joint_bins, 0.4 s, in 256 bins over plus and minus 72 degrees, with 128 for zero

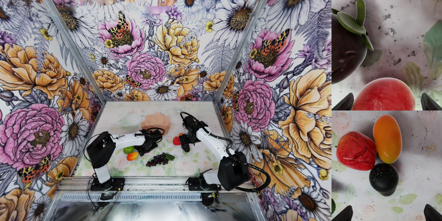R joints 20 78 59 -62 1 5, 239 -217 115, 15 4 -99, 26 -96 0, 89. L joints -51 106 66 -50 -10 -86, 220 75 24, 13 11 -99, 57 -82 -2, 88. Camera -131 -58 889, 65 0 -76, 0 -100 0

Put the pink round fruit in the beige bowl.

128 128 128 128 128 128 239 128 128 128 128 128 128 236
